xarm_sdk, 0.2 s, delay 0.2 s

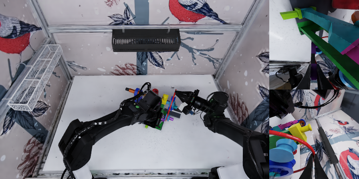R 363 -146 271, 53 85 5, 25 -21 95, 5. L 273 -66 173, 24 -59 -77, 77 -37 52, 14. Camera -126 71 876, 65 0 -76, -1 -100 0
right.set_servo_cartesian([362.6, -146.1, 271.4, 87.0, -18.6, 149.1])
right.set_gripper_position(49)
left.set_servo_cartesian([272.6, -65.6, 173.1, 146.2, 21.6, 50.6])
left.set_gripper_position(131)

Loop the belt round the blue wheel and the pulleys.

right.set_servo_cartesian([361.3, -146.5, 260.7, 87.5, -20.8, 148.9])
right.set_gripper_position(8)
left.set_servo_cartesian([272.6, -65.6, 173.0, 146.3, 21.6, 50.7])
left.set_gripper_position(127)
